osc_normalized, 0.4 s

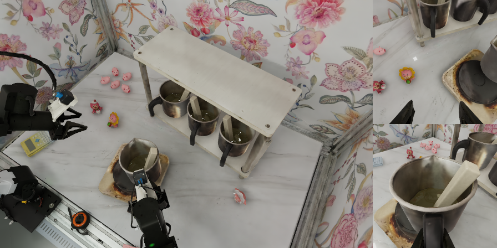R 202 -70 182, 61 69 -39, 75 -66 2, 18. L 246 211 236, 67 -36 -65, -47 -88 -1, 54. Camera 51 -301 880, 47 28 -84, 51 -86 0

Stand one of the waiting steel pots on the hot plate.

[0.015, -0.082, 0.067, -0.053, 0.040, -0.095, 1.00, 0.075, -0.085, -0.041, -0.026, -0.043, 0.098, -0.16]
